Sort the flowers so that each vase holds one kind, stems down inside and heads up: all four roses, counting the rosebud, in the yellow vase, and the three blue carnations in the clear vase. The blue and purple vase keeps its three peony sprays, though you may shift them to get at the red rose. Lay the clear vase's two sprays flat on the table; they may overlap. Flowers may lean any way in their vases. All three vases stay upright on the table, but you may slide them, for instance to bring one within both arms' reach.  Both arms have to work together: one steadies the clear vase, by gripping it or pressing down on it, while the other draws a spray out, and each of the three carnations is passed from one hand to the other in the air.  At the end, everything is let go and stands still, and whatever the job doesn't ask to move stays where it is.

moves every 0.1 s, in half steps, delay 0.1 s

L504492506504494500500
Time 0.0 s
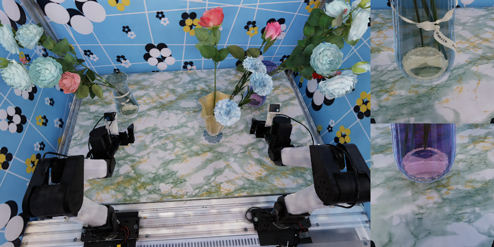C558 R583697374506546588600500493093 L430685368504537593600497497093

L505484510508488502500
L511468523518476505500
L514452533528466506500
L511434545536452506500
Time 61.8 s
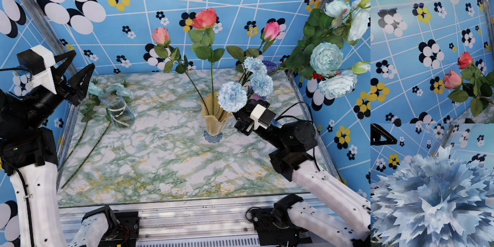C558 R522608340418462542556456570004 L442578343555480581582529451051

R484374461505484474496 L541452450538528534500
R482376457508482472496 L539452450538526534500
R474388456508478470496 L543448450538526534500
R466396464508476468496 L545444448538526534500
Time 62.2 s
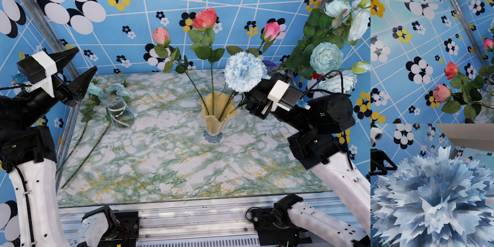C558 R521579333413461532550444566004 L447573337569477569569549447051

R446404471510468472496 L553444453538526534500
R431410478511462475496 L559448457536524534500
R398438498511448487496 L562456467530522530500
R377458515510438495496 L557464477525518525500
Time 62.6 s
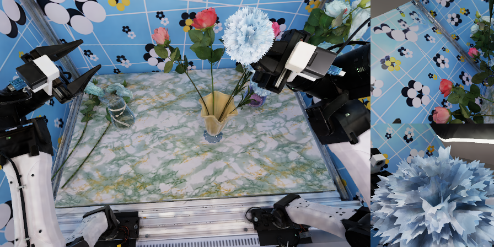C558 R513554327408464513535431563004 L455566331581478554552570451051

R370494529504436500496 L552476495515512517500
R386498526504440506496 L548486509509508513500
R424494506505450510496 L553490523504504508500
R453480489507458512496 L554488533502498506500
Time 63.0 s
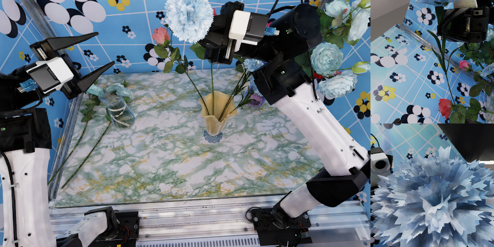C558 R489554336408464485516430569004 L465561327589481541538581456051

R479478477505470510496 L564490544498494502500
R491482477504478506496 L567494554494488500500
R499492484500486502496 L563498558492486500500
R498498492496492498496 L555498559492482500500
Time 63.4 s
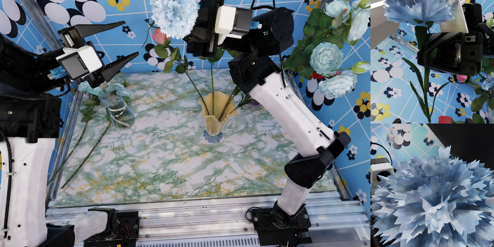C558 R484550334414459471512427567004 L478558330592481535534583456051

R494508502492494494496 L545498553492482500500
R492510506490496491496 L542494544494484500500
R492512508490496491496 L530492534496486500500
R492512508490496491496 L520492527498488500500
